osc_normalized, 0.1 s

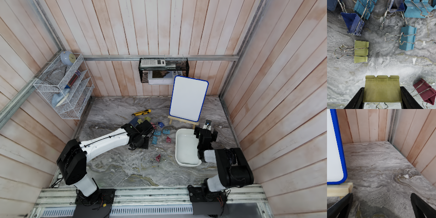R 367 -356 97, 87 -38 -32, -37 -92 10, 95. L 256 64 93, 23 -4 -97, -13 -99 1, 49. Camera -115 -60 895, 63 -1 -78, -2 -100 0

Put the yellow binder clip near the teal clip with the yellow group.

[0.000, 0.000, 0.000, 0.000, 0.000, 0.000, -1.00, 0.003, -0.002, -0.001, 0.003, 0.003, 0.000, 0.87]
